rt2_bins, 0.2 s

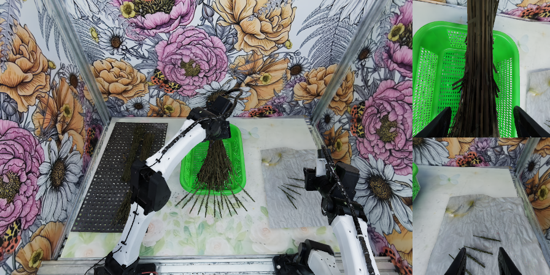R 277 -368 185, 85 -9 -51, -6 -100 6, 37. L 448 -28 211, 54 -19 -82, -2 -98 21, 74. Camera -134 60 865, 65 -5 -76, -6 -100 2

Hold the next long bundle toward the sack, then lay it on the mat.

0 128 128 128 128 128 128 153 128 128 129 128 128 128 55
